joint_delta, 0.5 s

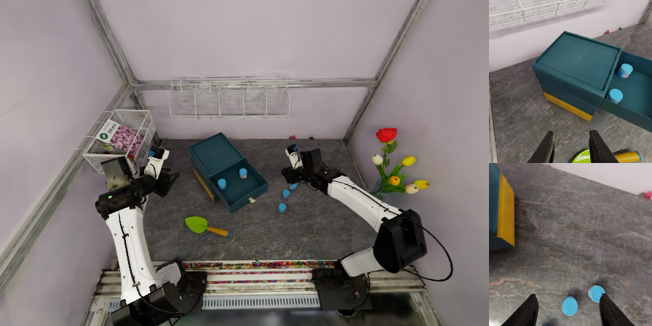R joints 23 85 64 -23 0 -3, 392 -141 188, 66 29 -69, 41 -91 0, 53. L joints 26 59 73 -57 45 34, 281 306 331, 75 -42 -51, -48 -88 1, 34. Camera -126 70 891, 62 -2 -78, -2 -100 1

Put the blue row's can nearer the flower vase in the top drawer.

R360601343763353370501 L500500500500500500501
